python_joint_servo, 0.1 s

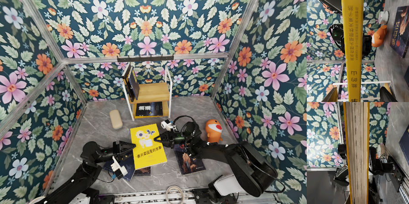R joints 27 83 28 58 -66 92, 218 -23 219, -4 100 1, 0 1 -100, 12. L joints -17 53 12 43 63 88, 181 91 216, 16 -99 -1, -1 1 -100, 55. Camera -99 0 821, 70 -3 -71, -6 -100 -2
right.servo_j([0.471, 1.451, 0.483, 1.010, -1.143, 1.605])
right.gripper.move(0.012)
left.servo_j([-0.301, 0.924, 0.210, 0.748, 1.101, 1.541])
left.gripper.move(0.055)

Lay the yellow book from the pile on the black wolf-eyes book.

right.gripper.move(0.000)
left.servo_j([-0.396, 1.004, 0.255, 0.799, 0.977, 1.545])
left.gripper.move(0.054)
